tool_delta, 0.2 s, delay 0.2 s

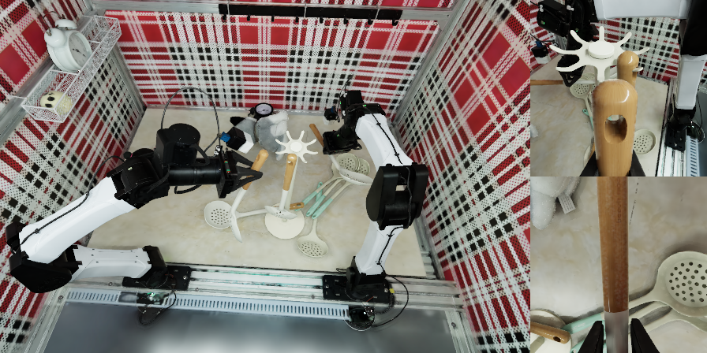R 222 721 593, -21 94 28, 95 13 27, 20. L -18 513 359, 91 34 24, 27 -5 -96, 20. Camera 885, 1 83 56, 100 -1 0

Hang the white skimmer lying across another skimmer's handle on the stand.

R500500500500500500480 L500493511500501502480
